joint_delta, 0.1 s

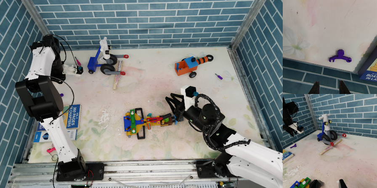R joints 38 54 15 34 -4 10, 257 -90 201, 74 66 -10, 64 -75 -18, 27. L joints 14 124 114 -73 -13 91, 425 444 113, 5 25 -97, -97 -22 -11, 28. Camera -100 31 833, 51 0 -86, -2 -100 -1

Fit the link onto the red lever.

R500500500500500500499 L534533506466527497501
